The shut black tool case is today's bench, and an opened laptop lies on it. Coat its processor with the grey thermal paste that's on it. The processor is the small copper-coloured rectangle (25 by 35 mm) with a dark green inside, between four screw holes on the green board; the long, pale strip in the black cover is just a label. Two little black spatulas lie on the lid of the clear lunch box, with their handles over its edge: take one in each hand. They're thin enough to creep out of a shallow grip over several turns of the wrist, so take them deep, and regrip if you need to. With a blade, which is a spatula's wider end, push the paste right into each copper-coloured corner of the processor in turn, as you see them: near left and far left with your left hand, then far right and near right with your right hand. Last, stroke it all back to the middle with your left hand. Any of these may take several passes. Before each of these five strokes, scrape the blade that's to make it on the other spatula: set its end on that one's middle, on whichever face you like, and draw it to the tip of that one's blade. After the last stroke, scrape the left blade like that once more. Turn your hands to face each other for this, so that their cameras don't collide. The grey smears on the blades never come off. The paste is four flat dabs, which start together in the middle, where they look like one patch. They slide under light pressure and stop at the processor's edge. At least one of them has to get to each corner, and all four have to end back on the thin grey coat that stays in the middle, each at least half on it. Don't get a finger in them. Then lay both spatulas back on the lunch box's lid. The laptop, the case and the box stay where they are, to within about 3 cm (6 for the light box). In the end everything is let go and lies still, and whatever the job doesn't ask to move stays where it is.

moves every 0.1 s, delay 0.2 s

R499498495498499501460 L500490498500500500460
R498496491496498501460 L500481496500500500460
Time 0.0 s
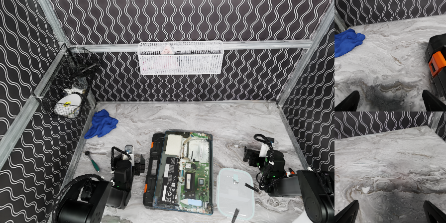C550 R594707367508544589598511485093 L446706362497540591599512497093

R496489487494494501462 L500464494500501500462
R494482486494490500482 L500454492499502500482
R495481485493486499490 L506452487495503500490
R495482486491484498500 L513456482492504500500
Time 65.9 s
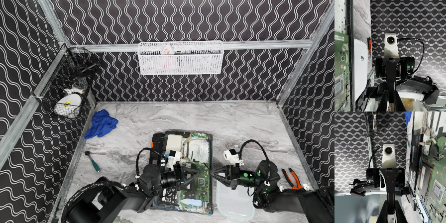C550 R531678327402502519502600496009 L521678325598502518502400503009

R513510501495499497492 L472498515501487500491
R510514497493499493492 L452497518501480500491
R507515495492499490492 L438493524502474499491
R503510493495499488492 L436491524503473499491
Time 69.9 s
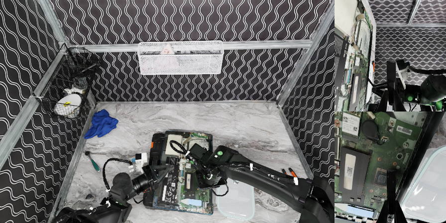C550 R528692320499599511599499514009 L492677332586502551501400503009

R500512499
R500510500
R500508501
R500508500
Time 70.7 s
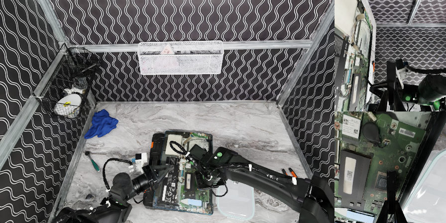C550 R528694321498599512599500514009 L492677332586502551501400503009

R502509489498500498492
R502509487497499498492
R502509485497499498492
R502509484496499498492
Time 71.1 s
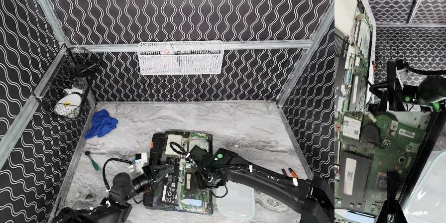C550 R528694321498599514599500513009 L492677332586502551501400503009

R502508483496499498492
R502508483496499499492
R502508481495499499492
R502508480495499499492
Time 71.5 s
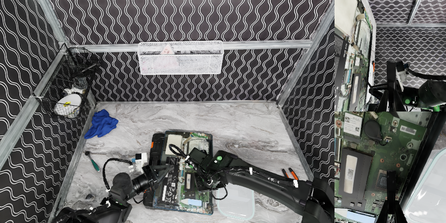C550 R527695320498599516599500513009 L492677332586502551501400503009

R502508479494499499492
R502509479494498499492
R503509480494499499492
R503509481494499499492
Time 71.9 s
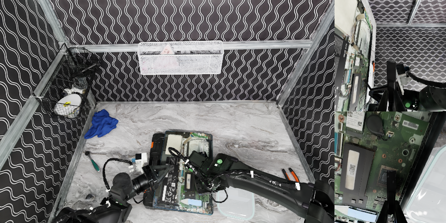C550 R527694318498599517599500513009 L492677332586502551501400503009

R503509481494499499492
R503509481494499498492
R504509481495499498492
R505509480495499498492
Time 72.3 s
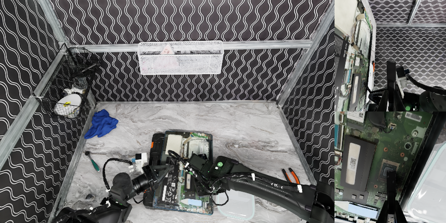C550 R526694316497599516599500514009 L492677332586502551501400503009

R506509480494500498492
R506509481494500498492
R506509482494500498492
R506509481495499498492
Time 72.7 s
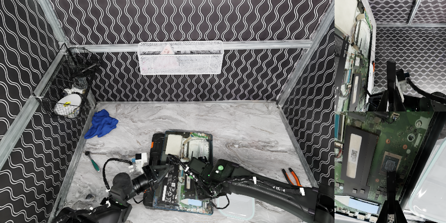C550 R526694313497599516599501514009 L492677332586502551501400503009

R507509481495499498492
R506510483495499498492
R506509486494500498492
R505509488494500498492
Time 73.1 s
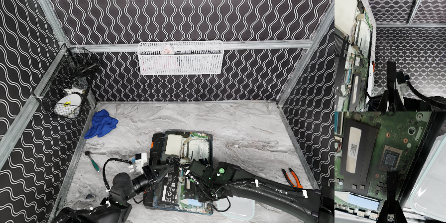C550 R527694311497599516599501514009 L492677332586502551501400503009

R505509488494500498492
R500500500500500500492
hold
hold
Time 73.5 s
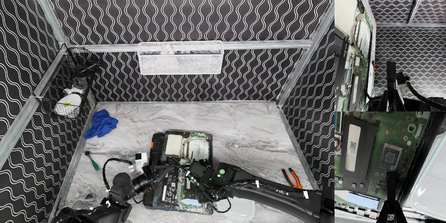C550 R527694310497599516599501514009 L492677332586502551501400503009

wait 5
R500498500
R500495500
R500490500
R499484500
R490479503502500513492
R482476505503501525492
R484470503504501538492
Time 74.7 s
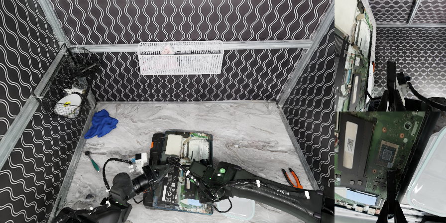C550 R527693310498599515599500514009 L492677332586502551501400503009

R487465502504501547492
R490461503503500552492
R489456505504497555492
R487458513505494553492
